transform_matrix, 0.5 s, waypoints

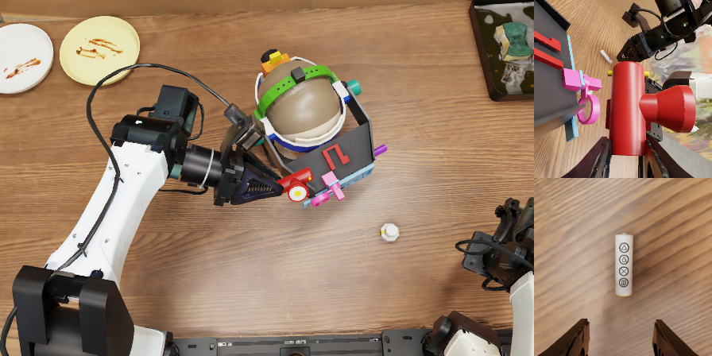R 155 -338 61, 23 -11 -97, -45 -89 0, 39. L 254 34 228, -18 -93 -33, -76 -8 65, 22. Camera 36 34 888, 33 1 -94, -3 -100 -3
right matrix: 0.863 -0.452 0.226 0.155 -0.438 -0.892 -0.111 -0.338 0.251 -0.003 -0.968 0.061; gripper: 0.039
left matrix: 0.626 -0.759 -0.177 0.254 -0.365 -0.084 -0.927 0.034 0.689 0.645 -0.330 0.228; gripper: 0.022

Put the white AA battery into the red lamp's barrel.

right matrix: 0.860 -0.459 0.222 0.170 -0.444 -0.888 -0.116 -0.345 0.251 0.001 -0.968 0.016; gripper: 0.038
left matrix: 0.626 -0.759 -0.178 0.255 -0.364 -0.083 -0.927 0.034 0.690 0.645 -0.329 0.229; gripper: 0.000
